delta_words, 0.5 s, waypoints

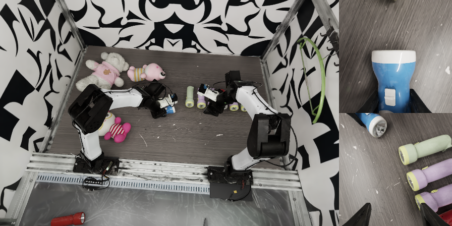R 204 817 476, -45 87 19, 41 2 91, 65. L -15 897 486, 41 90 15, 34 1 -94, 36. Camera 918, 2 88 47, 100 -2 0

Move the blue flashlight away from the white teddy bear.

R right 0 tipaway 0 open 1 L right 4 up 1 near 4 cw 1 close 18
